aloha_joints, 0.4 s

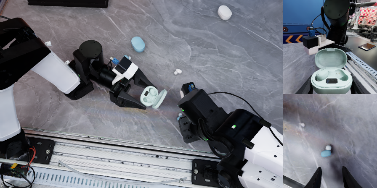R joints 52 45 23 -47 11 24, 131 -185 41, 38 18 -91, 43 -90 0, 35. L joints -41 113 34 75 69 0, 165 -53 116, -36 -93 -2, -93 36 6, 58. Camera -99 -70 701, 42 5 -91, 13 -99 0
[-0.722, 1.971, 0.599, 1.303, 1.212, 0.004, 0.63, 0.905, 0.785, 0.408, -0.812, 0.187, 0.426, 0.38]

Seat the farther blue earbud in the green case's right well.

[-0.738, 1.915, 0.558, 1.296, 1.232, -0.017, 0.50, 0.963, 0.812, 0.382, -0.663, 0.239, 0.425, 0.39]
